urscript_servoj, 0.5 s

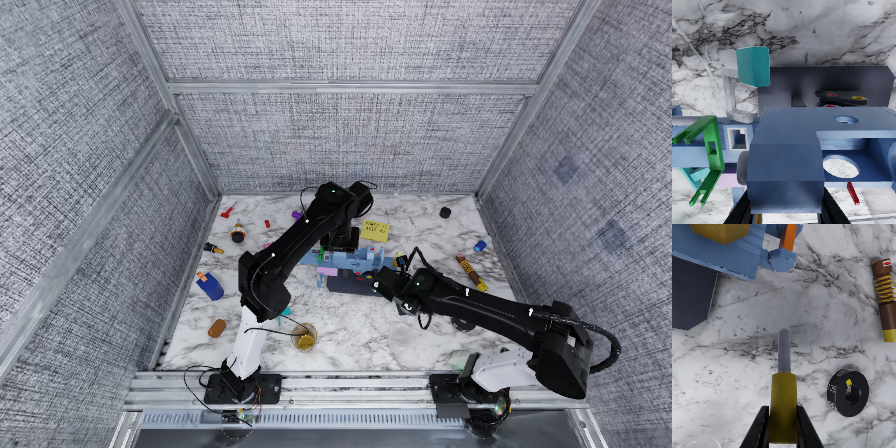R joints 53 81 57 -64 33 41, 214 -177 124, 46 -32 -83, 9 -91 40, 16. L joints -40 122 129 -92 -3 -34, 324 42 194, 12 -2 -99, -10 -99 0, 39. Camera -132 55 878, 63 0 -78, 0 -100 0
servoj([0.9191, 1.4073, 0.9940, -1.1248, 0.5815, 0.7129]) # right
rq_move(212) # right
servoj([-0.6965, 2.1364, 2.2593, -1.6026, -0.0564, -0.5966]) # left
rq_move(151) # left

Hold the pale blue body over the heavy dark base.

servoj([1.2848, 1.8368, 1.0564, -0.9617, 1.0294, 1.1944]) # right
rq_move(254) # right
rq_move(188) # left
